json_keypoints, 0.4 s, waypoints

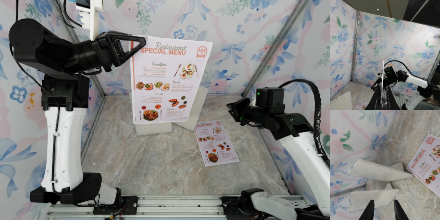R 348 -229 319, 75 24 -62, -49 -42 -76, 29. L 272 134 652, 20 -97 16, -96 -16 21, 8. Camera -51 74 797, 63 0 -78, 0 -100 0
{"right": {"points": [258.3, -257.9, 393.3, 360.0, -218.5, 337.5, 335.8, -239.1, 300.3]}, "left": {"points": [247.9, 249.5, 632.1, 257.9, 131.3, 654.8, 285.3, 135.8, 648.8]}}

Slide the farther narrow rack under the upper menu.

{"right": {"points": [297.2, -227.2, 376.0, 393.5, -156.6, 346.6, 387.8, -187.2, 303.1]}, "left": {"points": [248.8, 250.2, 631.8, 263.7, 132.8, 653.9, 283.0, 136.2, 649.9]}}
